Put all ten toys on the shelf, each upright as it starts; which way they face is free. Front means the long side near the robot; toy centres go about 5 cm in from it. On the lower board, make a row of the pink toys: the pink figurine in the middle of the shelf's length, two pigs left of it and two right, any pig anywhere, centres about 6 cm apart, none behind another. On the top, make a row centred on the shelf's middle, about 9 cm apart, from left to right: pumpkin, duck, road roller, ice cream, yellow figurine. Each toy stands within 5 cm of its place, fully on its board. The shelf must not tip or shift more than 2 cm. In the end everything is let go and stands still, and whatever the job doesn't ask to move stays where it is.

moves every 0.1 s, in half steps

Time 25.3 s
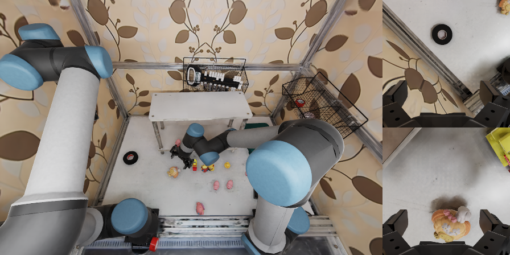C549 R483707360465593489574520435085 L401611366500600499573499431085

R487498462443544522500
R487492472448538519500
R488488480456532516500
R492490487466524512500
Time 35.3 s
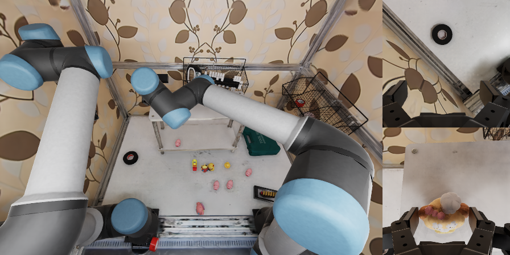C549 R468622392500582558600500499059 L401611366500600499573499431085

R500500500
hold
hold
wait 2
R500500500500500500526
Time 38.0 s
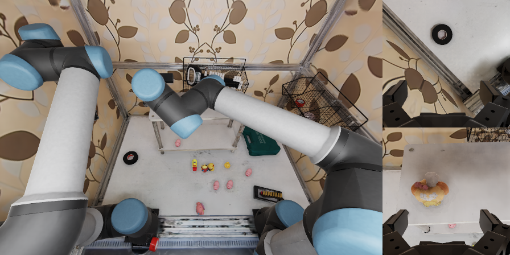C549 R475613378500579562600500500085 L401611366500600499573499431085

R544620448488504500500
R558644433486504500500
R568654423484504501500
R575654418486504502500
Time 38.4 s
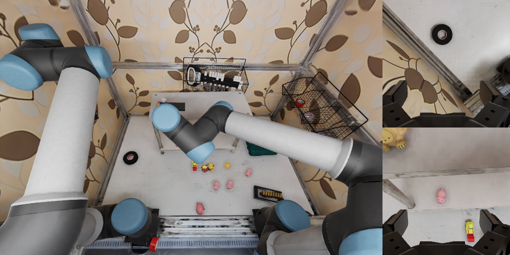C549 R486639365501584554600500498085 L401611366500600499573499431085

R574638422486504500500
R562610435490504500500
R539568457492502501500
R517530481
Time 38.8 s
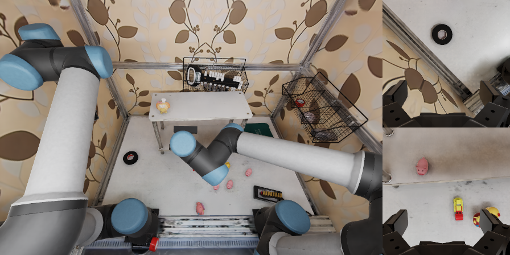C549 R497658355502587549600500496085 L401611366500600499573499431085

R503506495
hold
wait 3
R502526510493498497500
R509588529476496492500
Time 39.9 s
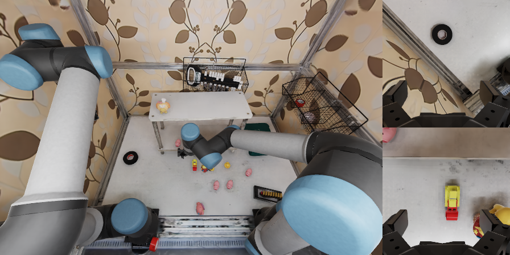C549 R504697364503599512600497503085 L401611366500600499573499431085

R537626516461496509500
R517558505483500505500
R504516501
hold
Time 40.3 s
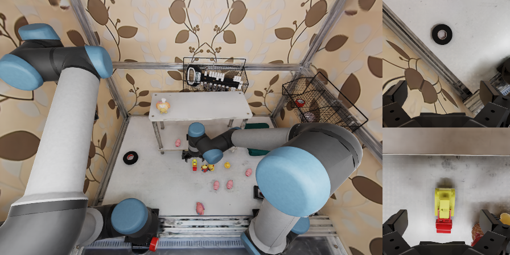C549 R507708366500600500600500504085 L401611366500600499573499431085

hold
hold
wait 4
R500506502500500500471
R500510502500500500471
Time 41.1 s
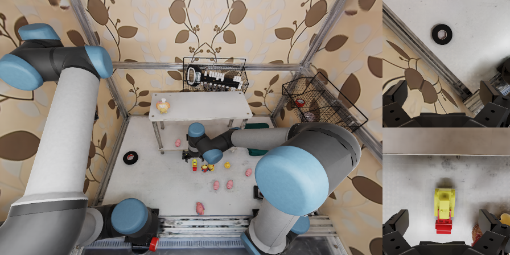C549 R507709366500600500600500504075 L401611366500600499573499431085

R500512502500500500473
R500512500500500500488
R502514500
R502514498
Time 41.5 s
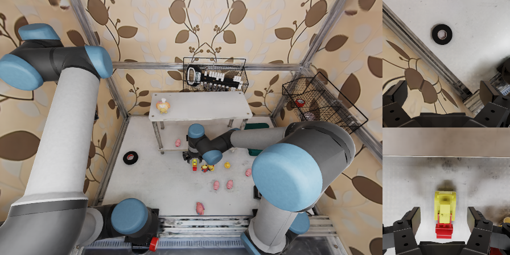C549 R507711366500600500600500504056 L401611366500600499573499431085

R502512498
R502510498
R502508498
R502508498
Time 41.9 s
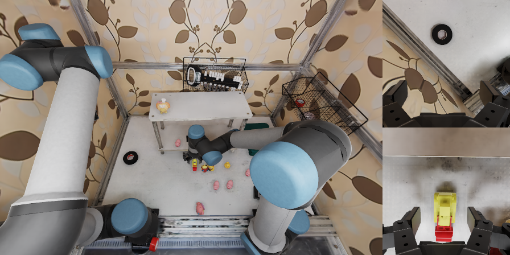C549 R507713366500600500600500504056 L401611366500600499573499431085

R502508498
R502508498
R502508498
R502506498
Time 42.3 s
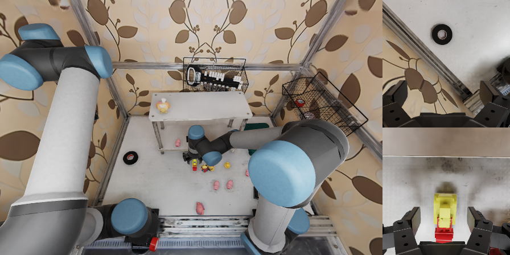C549 R507714366500600500600500504056 L401611366500600499573499431085

R502506498
R502506498
R502508498
R502508498
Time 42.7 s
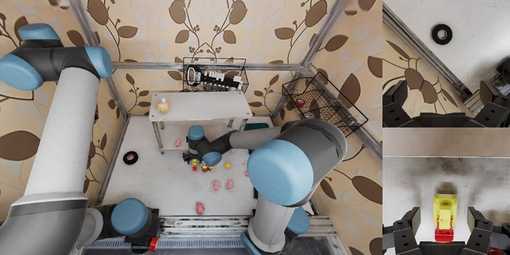C549 R507715366500600500600500504056 L401611366500600499573499431085

R502508498
R502508498
R502508498
R502506498
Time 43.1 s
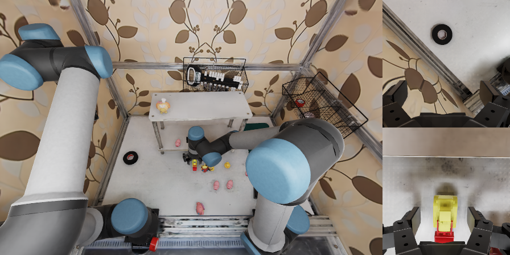C549 R507716366500600500600500504056 L401611366500600499573499431085

R502504498
R502502498
R502502498
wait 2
R502500498500500500460
R500500498500500500460
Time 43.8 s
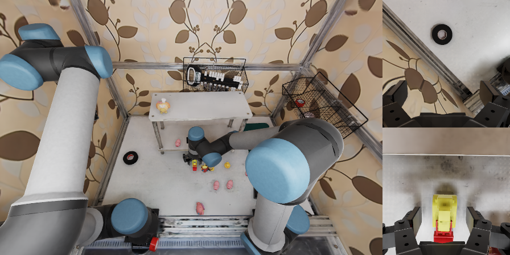C549 R508716366500600500600500504046 L401611366500600499573499431085

R500500500500500500460
R500498502500500500461
R500498500500500500473
R500498500500500500473
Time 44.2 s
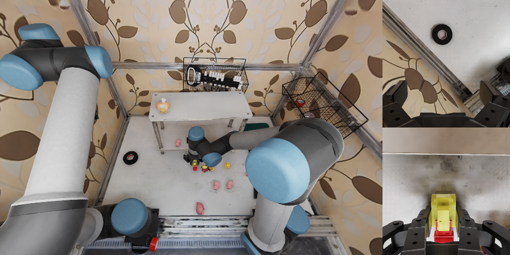C549 R508716366500600500600500504027 L401611366500600499573499431085

R498498500500500500473
hold
R500486500
R500476498
R499446494502500502490
R499426492506500501490
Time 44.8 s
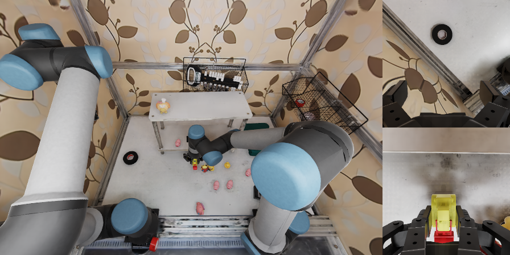C549 R508710365500600501600500504027 L401611366500600499573499431085

R499398484510500500490
R500388476512500500490
R501380469512500500490
R500382467513500502490
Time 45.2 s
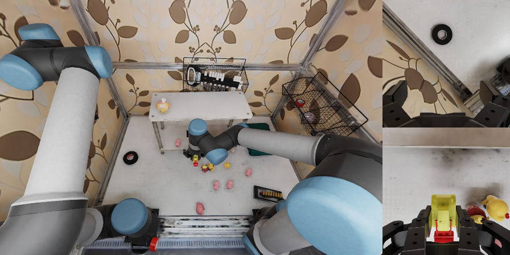C549 R508690361500600508600500504027 L401611366500600499573499431085

R501382469513500502490
R501382469513500502490
R503378479512500500490
R504378485512500500490
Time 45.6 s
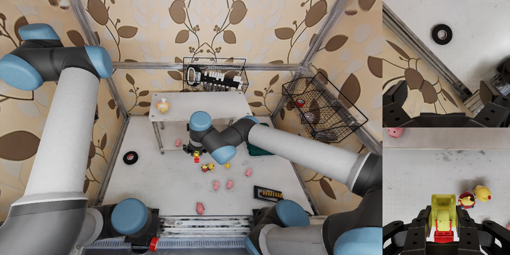C549 R508669356499599515600500504027 L401611366500600499573499431085

R504378497512500500490
R503378506512500500490
R503378520512500500490
R505380528512500500490
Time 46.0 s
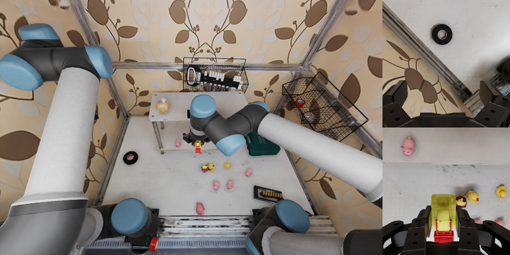C549 R509646357499597523600500504027 L401611366500600499573499431085

R504384536512500500490
R503386542510500500490
R504398546510500500490
R504408546510500500490
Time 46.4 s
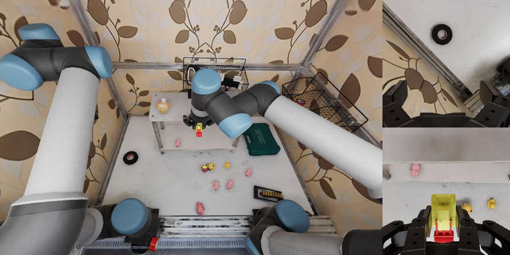C549 R510626365499596529600500504027 L401611366500600499573499431085

R503448530506500501490
R502478514
hold
hold
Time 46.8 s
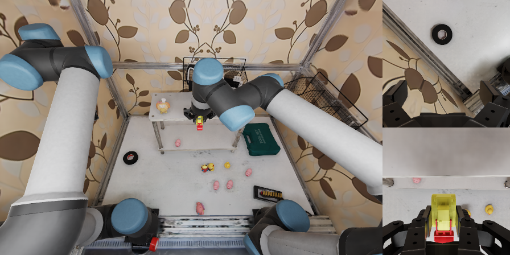C549 R510622368499595531600500504027 L401611366500600499573499431085

hold
R501504516496500499490
R500510557481502497490
R504520607465504496490
R514526640455506498490
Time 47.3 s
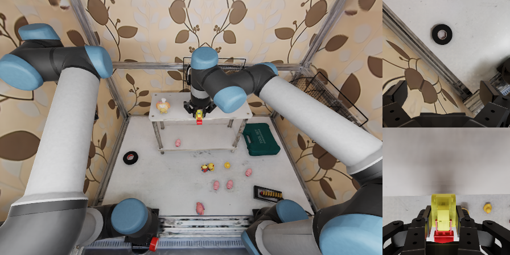C549 R511624380501598517600499502027 L401611366500600499573499431085

R523530636458506501490
R523524598468506503490
R512514547484502503490
R502504512
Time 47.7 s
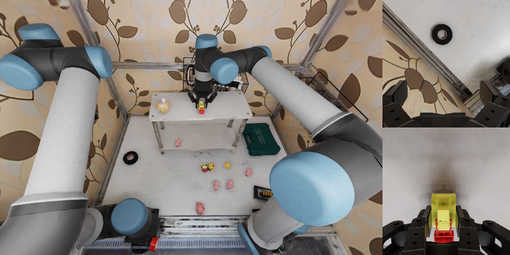C549 R514627395500600500600500500027 L401611366500600499573499431085

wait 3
R500502500
R500504500
R498506500
R498504500
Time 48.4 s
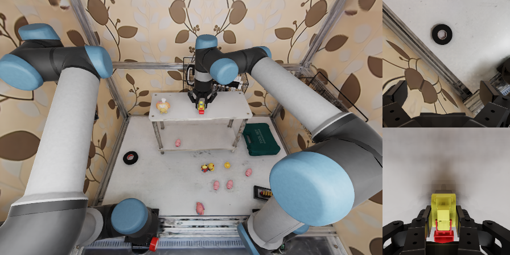C549 R514628396500600500600500500027 L401611366500600499573499431085

R500504500
R500506500
R500506500
R500506500
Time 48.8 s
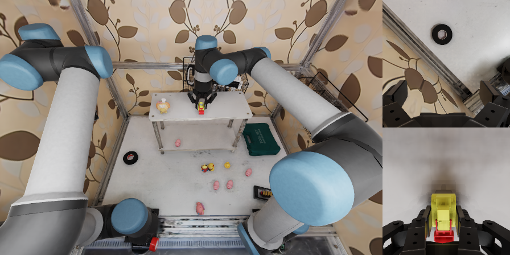C549 R514628396500600500600500500027 L401611366500600499573499431085

R500506500
R500506500
R500504500
R500506500
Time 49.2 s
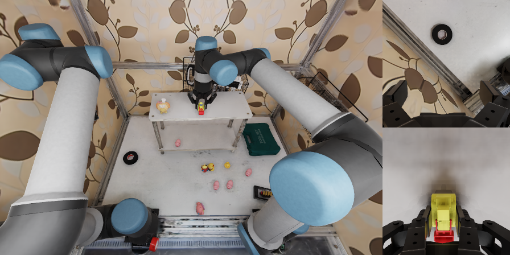C549 R514629396500600500600500500027 L401611366500600499573499431085

R500500500
hold
hold
hold
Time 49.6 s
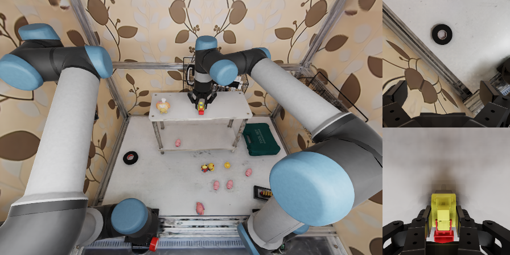C549 R514629396500600500600500500027 L401611366500600499573499431085

hold
R500502500500500500540
R500502500500500500540
R500494500500500500540
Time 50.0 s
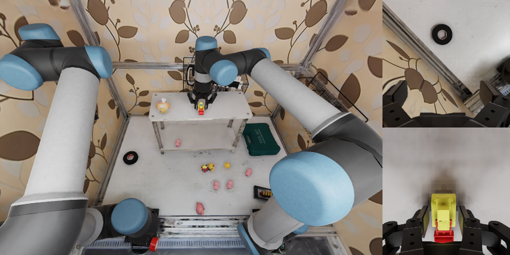C549 R514629396500600500600500500042 L401611366500600499573499431085

R500484500500500500532
R499468482508502499520
R498456466514504500509
R500440439528508499500
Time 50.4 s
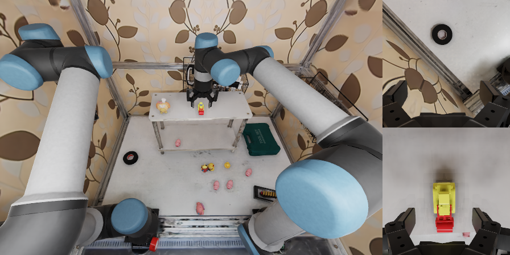C549 R514623392500600505600500498068 L401611366500600499573499431085

R504432426536510500500
R507428413542512499500
R511428413542512497500
R515430412542512497500
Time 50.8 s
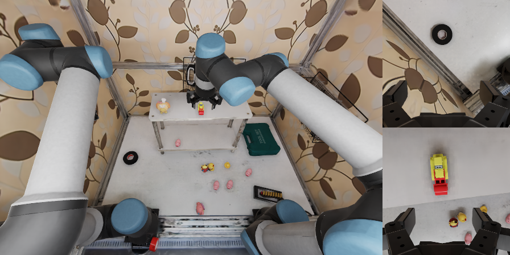C549 R515611377503595530600500491068 L401611366500600499573499431085

R520430413542512495500
R523436421538510496500
R524442429536508496500
R515464459522504498500
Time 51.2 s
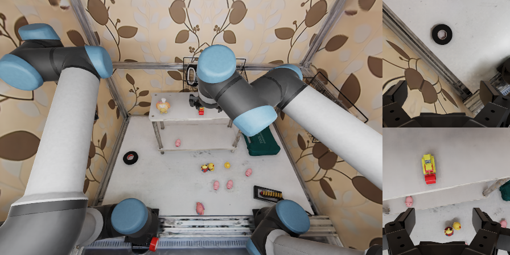C549 R519601363508586551599500485068 L401611366500600499573499431085

R507484483510502500500
hold
hold
R502496500
R502496500
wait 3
R495522505498504500500
R479584520492512503500
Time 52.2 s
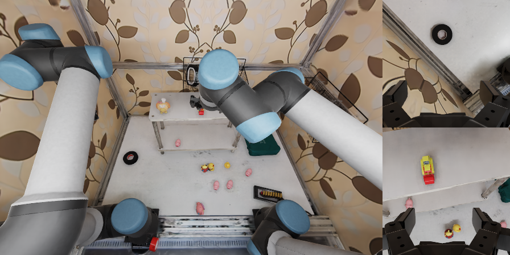C549 R518602362509585552599500483068 L401611366500600499573499431085

R465674534483524509500
R465756534476534514500
R480806516472542515500
R494704501481528509500
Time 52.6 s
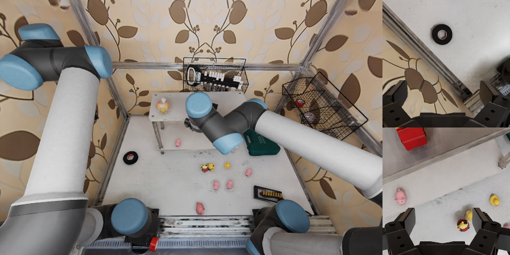C549 R514646367511592538593504463068 L401611366500600499573499431085

R509708480479532508500
R523722457477536508500
R541774432471546509500
R544706427479538506500
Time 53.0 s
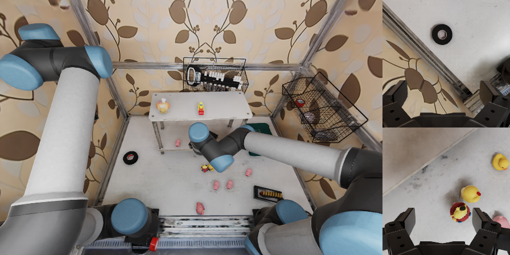C549 R518687359513597521581502442068 L401611366500600499573499431085

R533628446486524502500
R516556473494512501500
R505516493
R500504498
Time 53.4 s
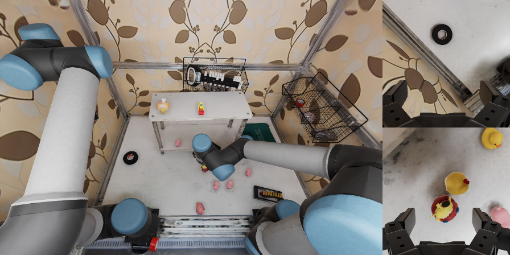C549 R521698354514598517576500435068 L401611366500600499573499431085

R500504498
R500504498
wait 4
R500508498
R500516500
R500518500
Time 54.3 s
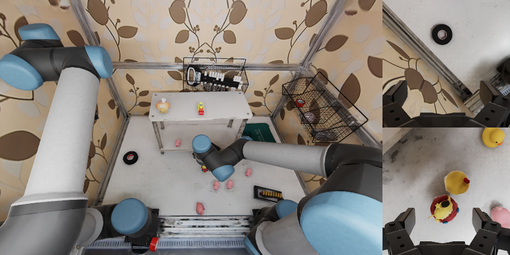C549 R521700354514598516576500435068 L401611366500600499573499431085

R500516500
R500514500
R500516500
R500514500
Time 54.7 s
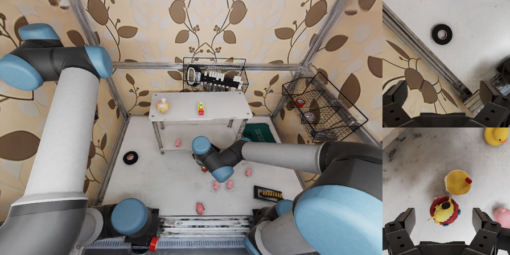C549 R521703354514598516576500435068 L401611366500600499573499431085

R502512500
R502510502
R502510502
R500510500
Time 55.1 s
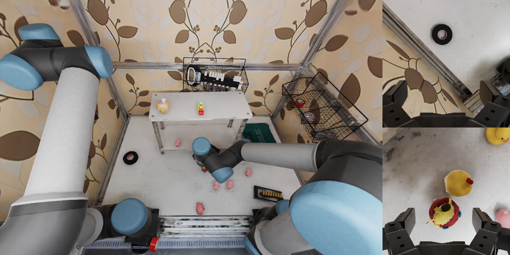C549 R522704354514598516576500435068 L401611366500600499573499431085

R500510500
R502508500
R502506500
R502506500
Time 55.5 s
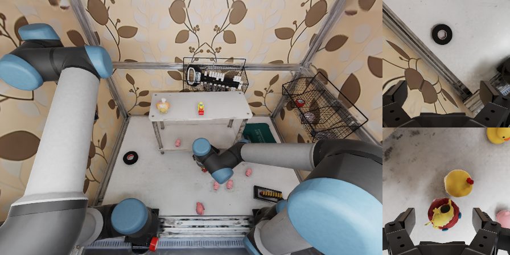C549 R522706354514598516576500435068 L401611366500600499573499431085

R500506500
R500506500
R500506500
R500506500
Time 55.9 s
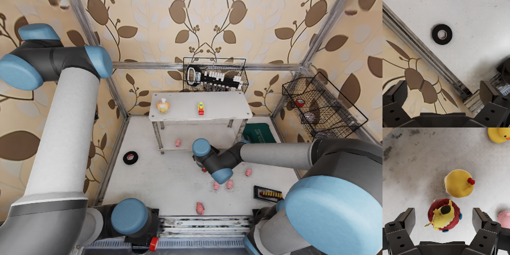C549 R522707354514598516576500435068 L401611366500600499573499431085

R502506500
R502506502
R502506502
R500506500
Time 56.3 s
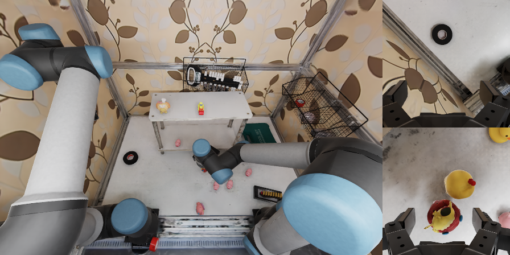C549 R522708355514598516576500435068 L401611366500600499573499431085

R500506500
R500504500
hold
hold
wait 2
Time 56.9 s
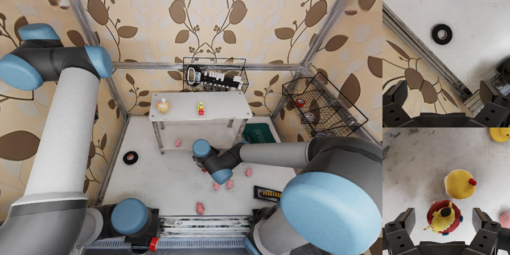C549 R522708355514598516576500435068 L401611366500600499573499431085

R500500500500500500460
R500500500500500500460
R500500500500500500460
R500498500500500500460
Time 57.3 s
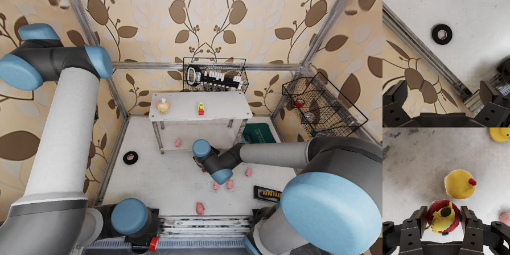C549 R522708355514598516576500435040 L401611366500600499573499431085

R500498500500500500461
R500498500500500500460
R500498500500500500461
hold
R500488500
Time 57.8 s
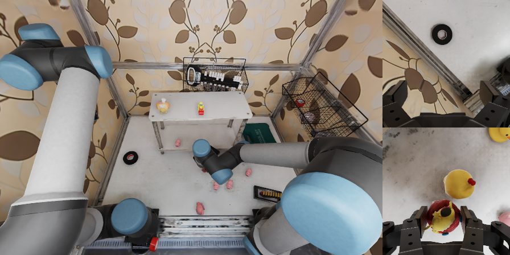C549 R522708354514598516576500435040 L401611366500600499573499431085

R498476498
R500446502500492500490
R501424504500484500490
R508398513502474500490
